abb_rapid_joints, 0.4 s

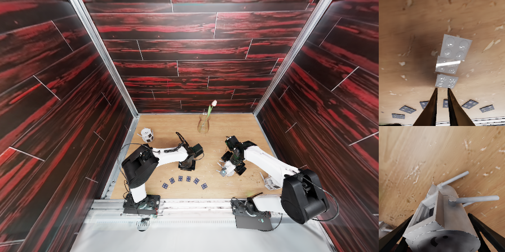R joints 21 83 51 -58 0 -110, 210 -220 67, 0 -1 -100, 75 66 -1, 94. L joints -51 106 65 -49 1 -47, 197 57 21, -2 -1 -100, -8 -100 1, 19. Camera -58 26 795, 63 4 -78, 5 -100 -1
T_ROB_R: MoveAbsJ [21.2,83.2,51.0,-58.0,0.4,-110.3], vmax, fine, tool0;
T_ROB_R: g_MoveTo 94.0;
T_ROB_L: MoveAbsJ [-51.1,106.3,65.0,-48.7,0.9,-46.5], vmax, fine, tool0;
T_ROB_L: g_MoveTo 19.2;

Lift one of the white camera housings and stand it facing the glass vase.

T_ROB_R: MoveAbsJ [20.9,83.1,51.0,-57.5,0.3,-109.6], vmax, fine, tool0;
T_ROB_L: MoveAbsJ [-50.7,106.5,63.5,-47.3,-0.2,-47.2], vmax, fine, tool0;
T_ROB_L: g_MoveTo 19.3;
